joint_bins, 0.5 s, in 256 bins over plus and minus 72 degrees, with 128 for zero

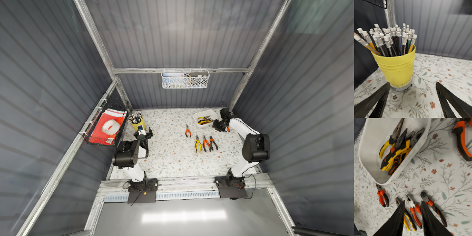R joints 0 98 74 -43 -8 34, 396 -274 116, 36 16 -92, -46 -83 -32, 29. L joints 1 99 19 70 -11 -3, 401 344 117, 96 21 -16, 22 -97 4, 89. Camera -119 76 884, 64 -2 -77, -4 -100 0

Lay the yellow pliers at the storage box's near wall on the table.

139 162 175 105 149 167 87 128 128 128 128 128 128 255
